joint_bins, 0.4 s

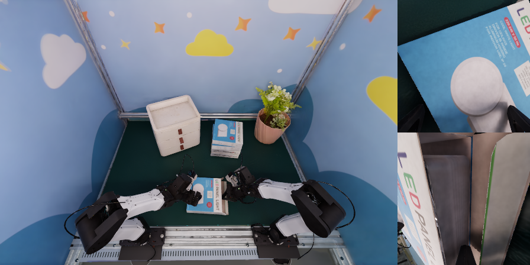R joints 32 84 28 -9 -34 42, 174 -82 21, 0 66 -75, -4 -75 -66, 0. L joints -47 74 25 -4 5 -22, 191 79 37, 35 -49 -80, -51 -82 27, 93. Camera -127 59 897, 65 -1 -76, 0 -100 1

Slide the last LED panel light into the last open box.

110 122 129 105 120 104 0 128 128 128 128 128 128 255
